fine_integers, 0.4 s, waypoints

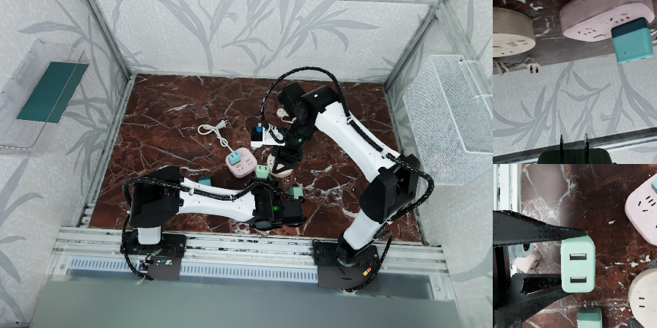R 218 -63 208, -21 40 -89, 97 2 -23, 63. L 199 -23 148, 90 6 -42, 0 99 15, 40. Camera -173 9 922, 47 2 -88, 5 -100 1
21773,-6267,20839,-19276,-18711,-1724,6323,19900,-2345,14779,992,20093,1501,3991

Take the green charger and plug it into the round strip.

22544,-2641,18588,-19335,-18780,-2328,6448,19900,-2345,14779,992,20093,1501,0
